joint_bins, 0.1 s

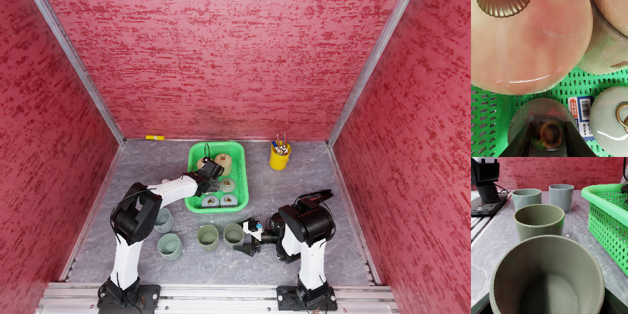R joints 22 116 12 81 -62 -20, 200 -67 51, 6 98 -20, 100 -6 -1, 80. L joints -34 122 83 -22 -18 -29, 447 70 42, 56 1 -83, 1 -100 0, 32. Camera -96 -51 923, 62 0 -78, 1 -100 1

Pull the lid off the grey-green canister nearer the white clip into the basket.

128 128 128 128 128 129 255 128 128 128 128 128 128 130
